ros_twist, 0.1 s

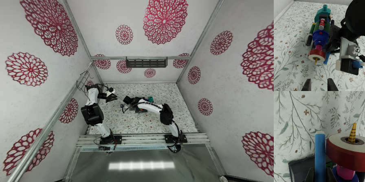R 304 115 109, 44 15 -88, 89 4 45, 14. L 321 261 241, 16 -86 -49, -98 -17 -1, 23. Camera -137 65 878, 65 -1 -76, -2 -100 0

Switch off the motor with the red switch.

right_twist: {linear: {x: -0.004, y: 0.000, z: -0.005}, angular: {x: 0.00, y: 0.00, z: 0.00}}
right_gripper: {position: 0.000}
left_twist: {linear: {x: 0.000, y: 0.000, z: 0.000}, angular: {x: 0.00, y: 0.00, z: 0.00}}
left_gripper: {position: 0.022}
